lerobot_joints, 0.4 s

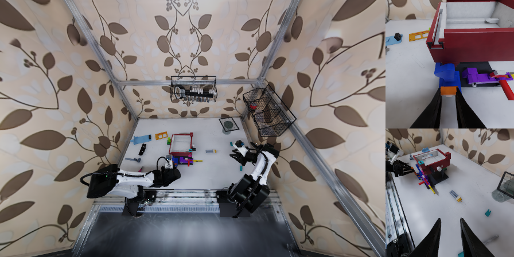R joints -41 69 59 -85 -55 -96, 212 -307 214, 51 65 -56, 79 -61 0, 34. L joints -73 76 27 -12 -54 -54, 204 110 79, 85 -3 -53, -4 -100 -1, 23. Camera -140 -64 896, 64 2 -77, 1 -100 -2
{"right_j1.pos": -41.4, "right_j2.pos": 68.8, "right_j3.pos": 58.5, "right_j4.pos": -84.7, "right_j5.pos": -55.5, "right_j6.pos": -96.1, "right_grip.pos": 36, "left_j1.pos": -72.9, "left_j2.pos": 75.9, "left_j3.pos": 26.6, "left_j4.pos": -12.3, "left_j5.pos": -54.1, "left_j6.pos": -54.3, "left_grip.pos": 24}

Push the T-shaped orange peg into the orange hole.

{"right_j1.pos": -41.4, "right_j2.pos": 68.8, "right_j3.pos": 58.5, "right_j4.pos": -84.7, "right_j5.pos": -55.5, "right_j6.pos": -96.1, "right_grip.pos": 36, "left_j1.pos": -72.9, "left_j2.pos": 77.5, "left_j3.pos": 26.6, "left_j4.pos": -9.3, "left_j5.pos": -56.2, "left_j6.pos": -54.0, "left_grip.pos": 0}
